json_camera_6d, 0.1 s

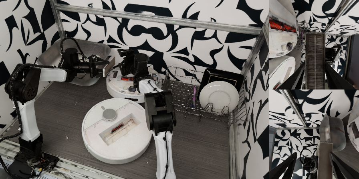R -74 -167 1052, -61 -53 59, 0 75 67, 82. L -145 -119 1057, 99 -4 13, 5 -80 -60, 47. Camera 892, 0 -72 -69
{"right": {"position": [-0.074, -0.167, 1.052], "rotation": [0.793, -0.406, 0.453, 0.001, 0.746, 0.666], "gripper": 0.082}, "left": {"position": [-0.145, -0.119, 1.057], "rotation": [-0.122, -0.605, 0.787, 0.046, -0.796, -0.604], "gripper": 0.047}}

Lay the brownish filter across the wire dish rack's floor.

{"right": {"position": [-0.079, -0.159, 1.066], "rotation": [0.786, -0.421, 0.453, 0.010, 0.741, 0.671], "gripper": 0.084}, "left": {"position": [-0.147, -0.136, 1.033], "rotation": [-0.137, -0.666, 0.733, 0.002, -0.740, -0.673], "gripper": 0.036}}
